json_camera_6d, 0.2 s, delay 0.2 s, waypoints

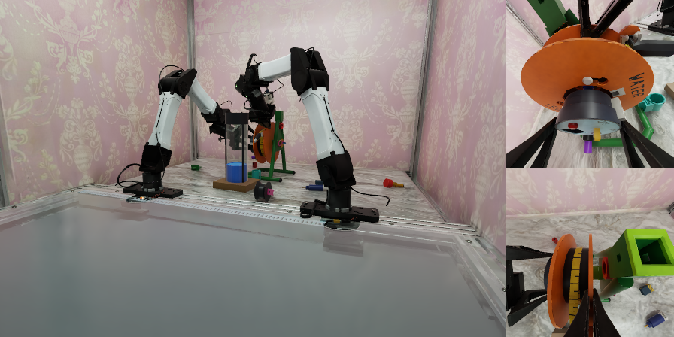R 62 -172 1195, 34 57 75, 89 5 -44, 5. L 2 -115 1277, 91 38 -18, -38 58 -72, 82. Camera 273, 0 -98 -19
{"right": {"position": [0.062, -0.172, 1.195], "rotation": [0.288, -0.822, 0.491, 0.895, 0.048, -0.444], "gripper": 0.005}, "left": {"position": [0.002, -0.115, 1.277], "rotation": [0.166, -0.722, -0.672, -0.382, 0.581, -0.719], "gripper": 0.082}}

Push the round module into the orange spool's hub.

{"right": {"position": [0.063, -0.174, 1.195], "rotation": [0.287, -0.828, 0.482, 0.896, 0.054, -0.441], "gripper": 0.000}, "left": {"position": [0.005, -0.123, 1.274], "rotation": [0.130, -0.734, -0.667, -0.382, 0.583, -0.717], "gripper": 0.040}}
